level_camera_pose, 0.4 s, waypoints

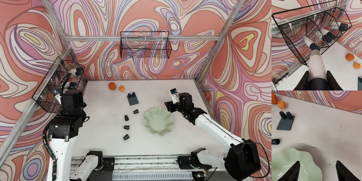R 237 714 472, -29 62 73, 93 1 37, 64. L -335 501 334, -60 45 66, 69 -13 71, 32. Camera 896, 0 78 63, 100 1 0
R559678368471562573593501537064 L416625333440545566569487571032

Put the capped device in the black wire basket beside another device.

R561677369473559576594500533064 L399628342420547538535484593000
